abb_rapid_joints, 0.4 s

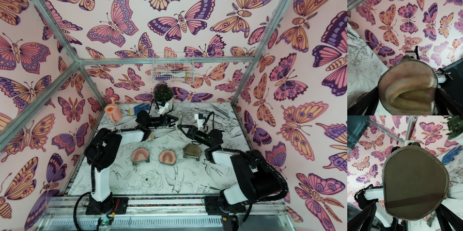R joints 16 91 30 73 -47 69, 331 -84 236, 45 88 14, 49 -12 -86, 95. L joints -28 120 71 65 63 -75, 373 -67 243, -4 -99 14, -48 14 87, 88. Camera -49 -48 798, 64 0 -77, -1 -100 -1
T_ROB_R: MoveAbsJ [15.8,90.5,29.6,72.7,-47.1,68.9], vmax, fine, tool0;
T_ROB_R: g_MoveTo 95.4;
T_ROB_L: MoveAbsJ [-28.4,120.4,71.1,65.1,63.0,-74.5], vmax, fine, tool0;
T_ROB_L: g_MoveTo 87.8;

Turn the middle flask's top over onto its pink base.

T_ROB_R: MoveAbsJ [13.8,93.1,32.8,70.6,-48.1,69.4], vmax, fine, tool0;
T_ROB_L: MoveAbsJ [-28.3,120.5,70.9,65.1,63.3,-74.5], vmax, fine, tool0;
T_ROB_L: g_MoveTo 59.5;
